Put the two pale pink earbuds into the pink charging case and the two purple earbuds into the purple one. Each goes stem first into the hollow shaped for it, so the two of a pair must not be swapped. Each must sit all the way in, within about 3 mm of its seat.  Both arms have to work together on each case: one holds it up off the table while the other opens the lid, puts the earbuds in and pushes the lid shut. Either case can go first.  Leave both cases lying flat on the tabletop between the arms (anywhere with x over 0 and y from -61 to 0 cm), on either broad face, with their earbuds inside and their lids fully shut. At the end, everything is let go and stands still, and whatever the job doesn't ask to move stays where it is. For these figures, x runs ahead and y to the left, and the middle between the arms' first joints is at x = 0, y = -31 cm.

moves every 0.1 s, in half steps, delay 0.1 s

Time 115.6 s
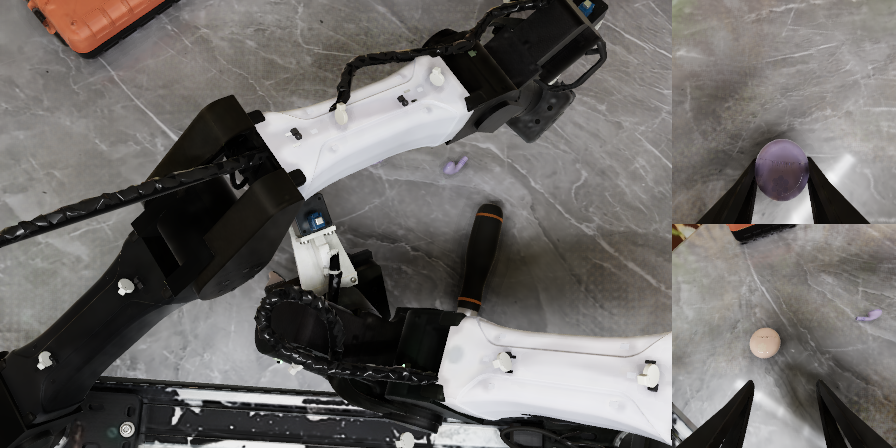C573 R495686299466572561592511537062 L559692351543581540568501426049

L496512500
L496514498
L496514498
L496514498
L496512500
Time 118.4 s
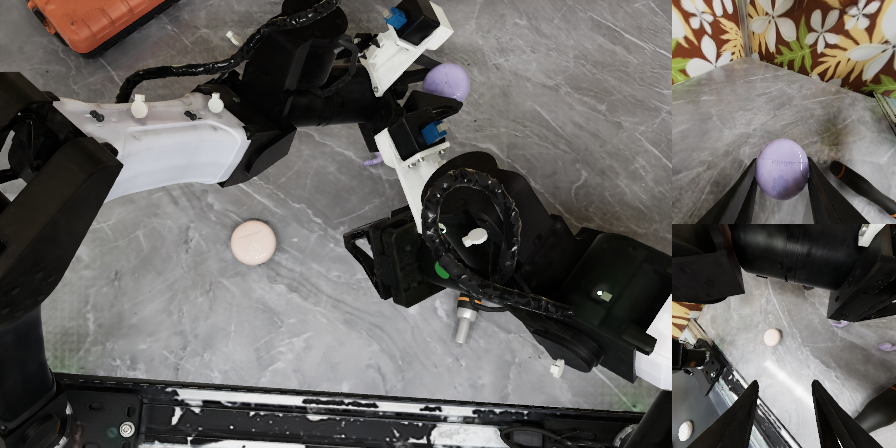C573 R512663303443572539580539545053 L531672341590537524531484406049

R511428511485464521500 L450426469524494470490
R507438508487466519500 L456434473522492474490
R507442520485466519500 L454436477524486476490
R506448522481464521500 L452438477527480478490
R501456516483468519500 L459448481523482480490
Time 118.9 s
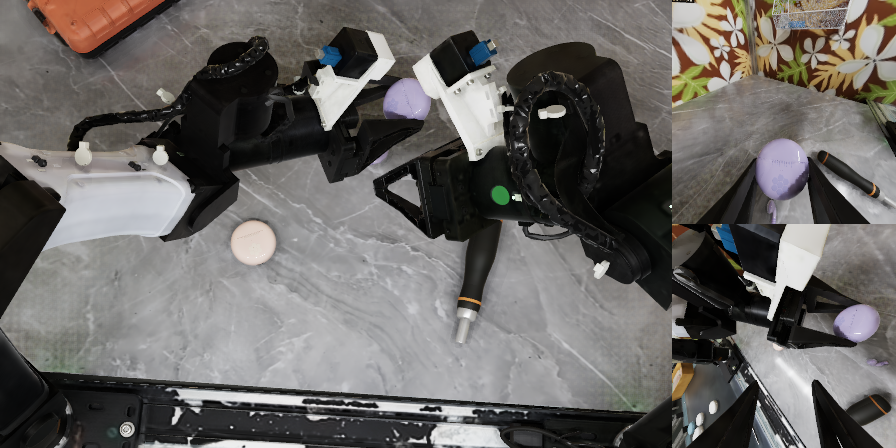C573 R517652311432568528570550550053 L520666334592524532535490407049

R502456522485470521500 L462448479525478482490
R498456522483468521500 L466448476529474484490
R494458532482468523500 L466454468531470486490
R494464534480472523500 L470452472533468488490
R489474519479472521500 L479454483535468490490
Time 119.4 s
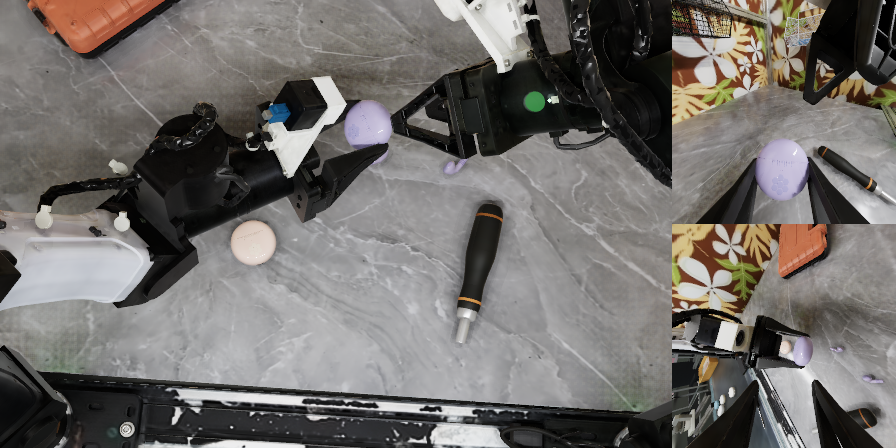C573 R519646322424563514560561551053 L511663326587515547548499412049

R487478509479474521500 L481458489534468492490
R486482501481478519500 L487464493530472494490
R486486497483480519500 L492470497528474496490
R487488493487484515500 L498478498522482498490
R487490493489488513500 L502490498516488501490
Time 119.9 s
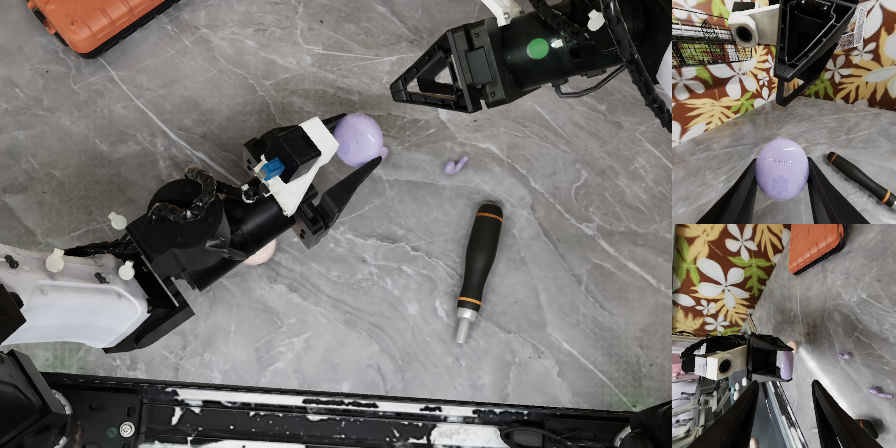C573 R518645327419559501551570550053 L509659323579506561560510421049

R485494487491490513500 L502500500510492501490
R483498485493492511500 L504504500506496502490
R481502485495494510500 L504502498
R485504489495496508500 L504500496
R483506485495496508500 L506500496
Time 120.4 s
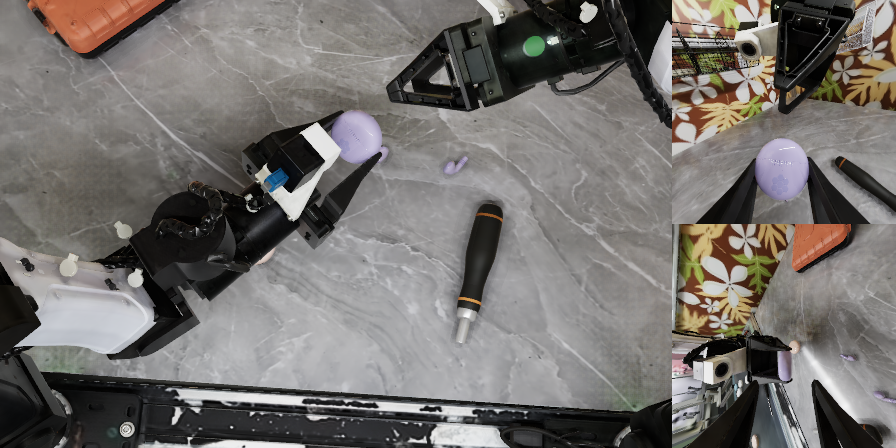C573 R517647327418557497548572550053 L509658323575502566565515426049

R479502485495494508500 L508502493
R479504483497494508500 L506502496
R481500483497496508500 L506502496
R483500483495496508500
R485494487497496508500
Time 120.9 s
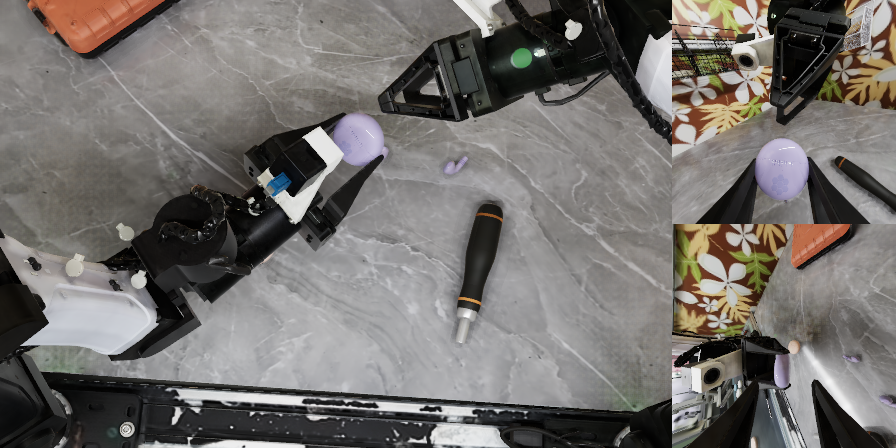C573 R516650327417556496547573549053 L509658323575502566565516426049

R487486489499496508500
R489486487499496508500
R491488485496496506500
R491488485496494506500
R491486485496494506500
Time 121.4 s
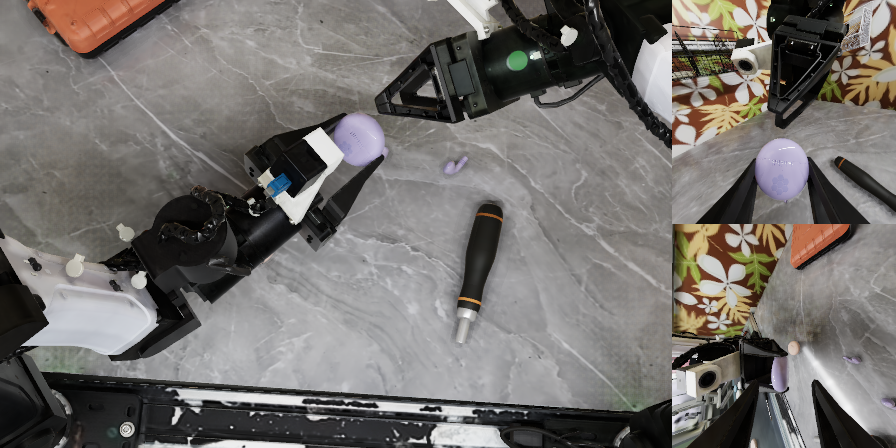C573 R515651327417556497547573549053 L509658323575501566565516426049

R493486486496496506500
R495488488498496506500
R497490492
R500492494
hold
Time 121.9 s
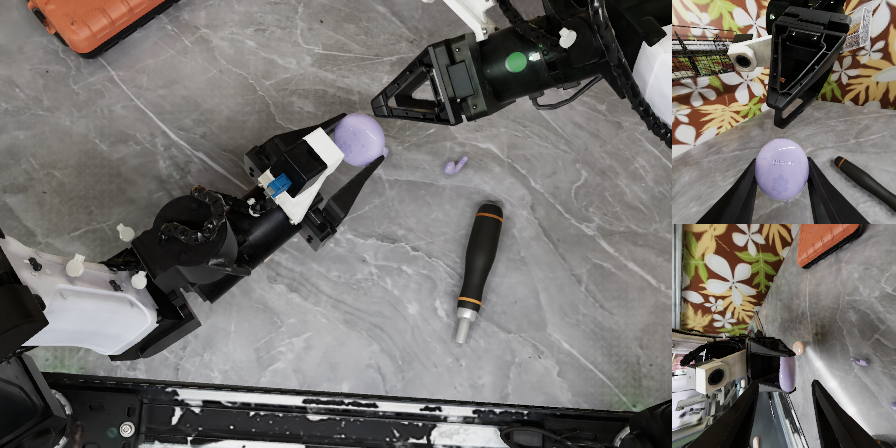C573 R514649325416553494544575549053 L509658323575502566565516426049

hold
hold
hold
hold
R490526499497500508500
R478552498491500517500
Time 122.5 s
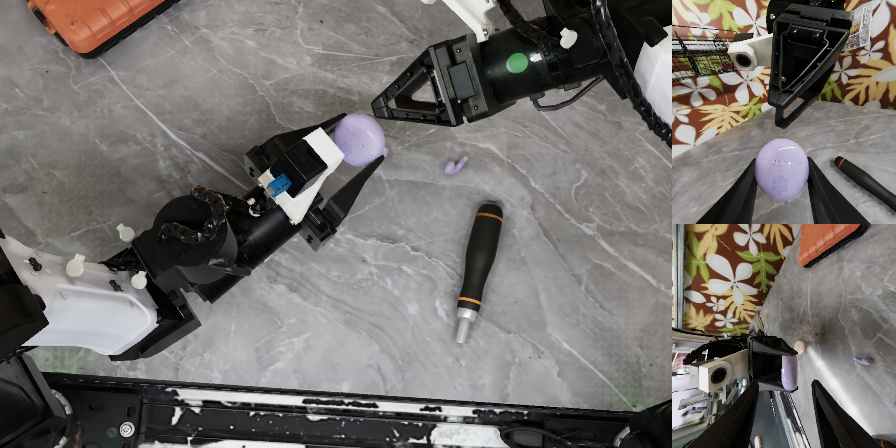C573 R514649325415553494543576549053 L509658323575502566565516426049

R474562498491500515500
R472554506497500510500
R479538519503502508500
R488536523
R495534520
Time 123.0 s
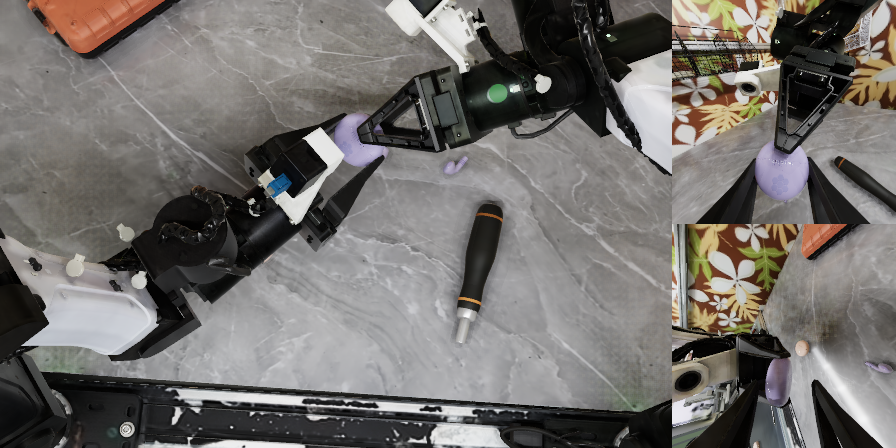C573 R510657322412547492538580547053 L509658322575502566565516426049

R499528518
R501524514
R503522514
R507520516
R509520517
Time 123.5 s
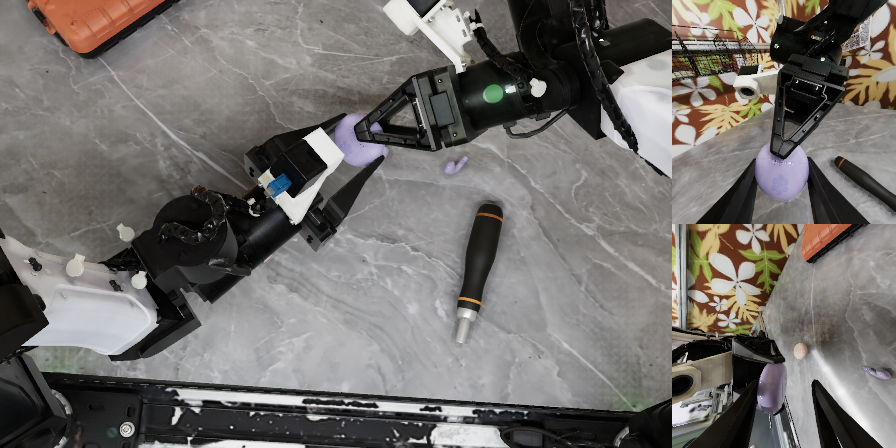C573 R510658323412546492537579548053 L509658322575502566565516426049

R511518517
R513514519
R513510521
R514510523
R514510523
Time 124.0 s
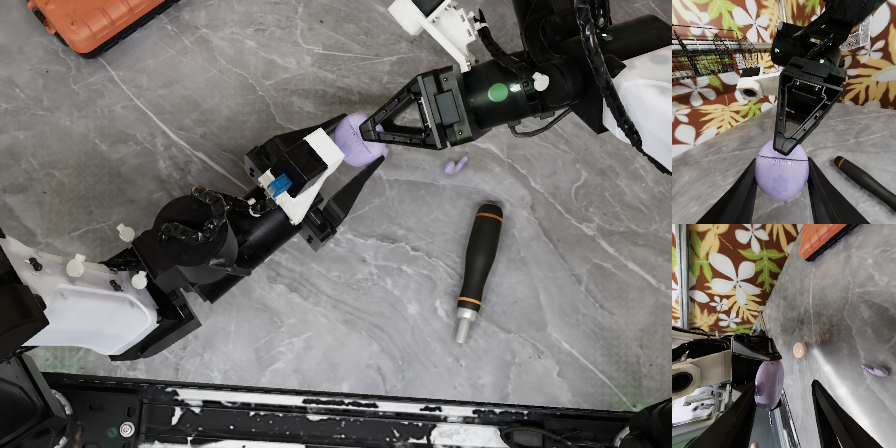C573 R511659324411546491537580547053 L509658322575502566565516426049

R514512523
R514514525
R516516527
R516516527
R518514527
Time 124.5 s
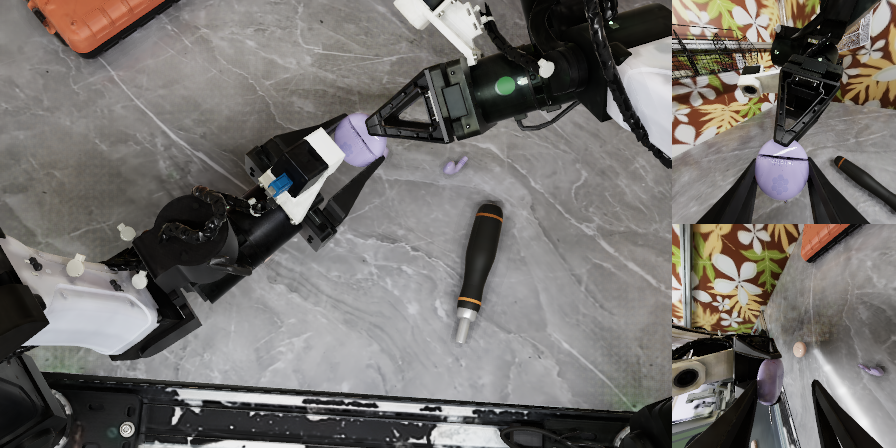C573 R512658325411545490535581547053 L509658323575502566565516425049

R520502527500504496500
R522490527500504496500
R518494523
R511504515
R507514510496502496500
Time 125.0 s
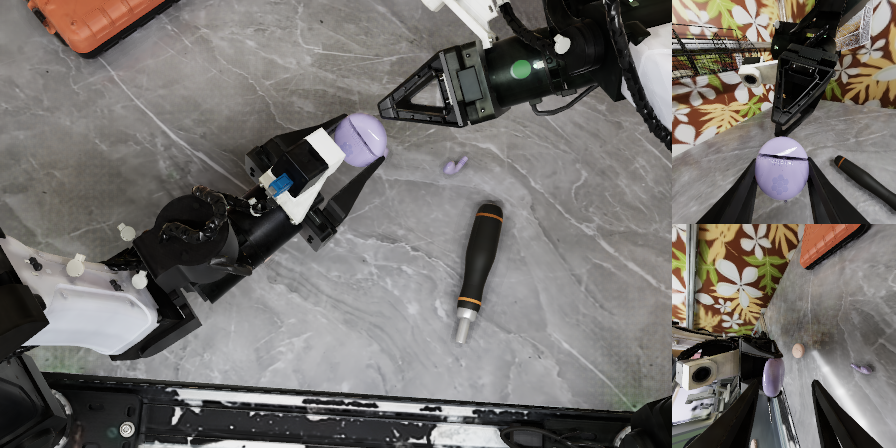C573 R515655327411545492536580548053 L509658323575502566565516425049

R507514512496502496500
R505514514
R505514514
R505512514
R503508510
